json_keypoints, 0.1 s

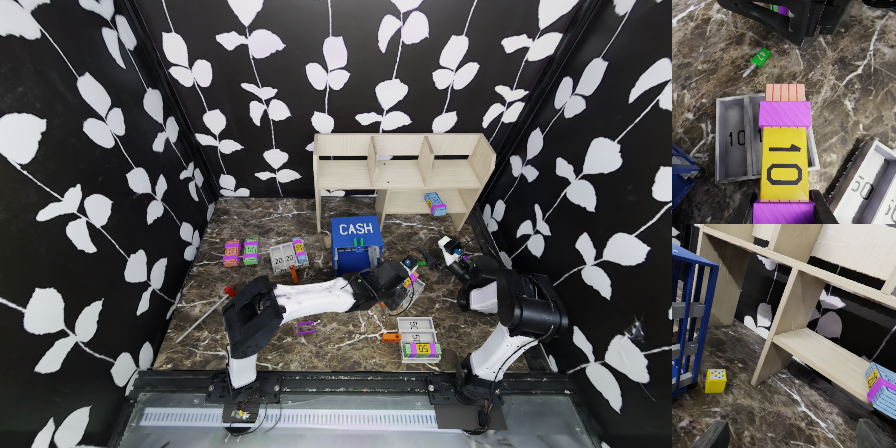R 397 -259 153, 82 57 1, 54 -77 34, 78. L 249 -133 127, 44 -56 -70, -79 -62 -1, 31. Camera -134 55 883, 64 0 -77, 1 -100 1
{"right": {"points": [298.7, -327.4, 151.9, 370.7, -220.6, 136.0, 423.4, -296.5, 169.8]}, "left": {"points": [196.0, -65.9, 210.6, 229.2, -148.8, 126.4, 269.5, -117.2, 126.8]}}

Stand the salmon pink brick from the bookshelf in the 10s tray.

{"right": {"points": [322.8, -340.4, 150.9, 410.7, -245.2, 141.7, 451.7, -332.7, 165.3]}, "left": {"points": [195.4, -101.8, 197.9, 259.4, -171.6, 122.1, 283.0, -145.8, 126.5]}}
